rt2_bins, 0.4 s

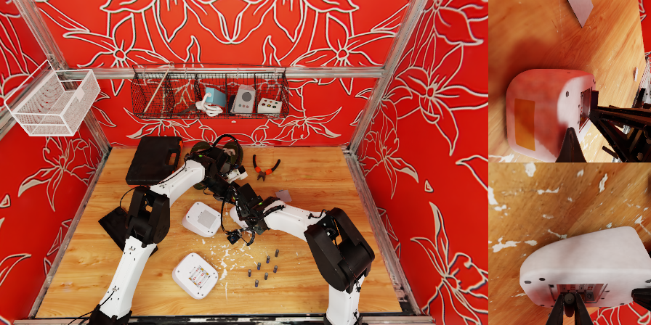R 355 -85 49, 46 3 -89, 66 66 36, 9. L 408 -33 66, -21 -67 -71, -50 -55 67, 0. Camera -110 -45 873, 67 0 -75, 0 -100 0

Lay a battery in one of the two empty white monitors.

0 128 128 128 128 128 128 255 128 128 128 128 128 128 255
